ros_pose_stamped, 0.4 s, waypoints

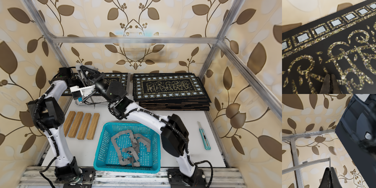R 343 194 484, 48 71 51, -29 -42 86, 1. L 578 358 155, 64 -37 -67, -49 -87 1, 0. Camera -56 -58 798, 64 1 -77, 1 -100 -1
right_pose: {position: {x: 0.3430, y: 0.1943, z: 0.4835}, orientation: {x: 0.145, y: 0.472, z: 0.831, w: 0.257}}
right_gripper: {position: 0.0011}
left_pose: {position: {x: 0.5784, y: 0.3583, z: 0.1554}, orientation: {x: 0.884, y: -0.232, z: 0.393, w: 0.107}}
left_gripper: {position: 0.0000}

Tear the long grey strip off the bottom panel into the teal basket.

right_pose: {position: {x: 0.2903, y: 0.1409, z: 0.4917}, orientation: {x: 0.156, y: 0.568, z: 0.776, w: 0.226}}
right_gripper: {position: 0.0000}
left_pose: {position: {x: 0.5765, y: 0.3640, z: 0.1444}, orientation: {x: 0.891, y: -0.224, z: 0.381, w: 0.103}}
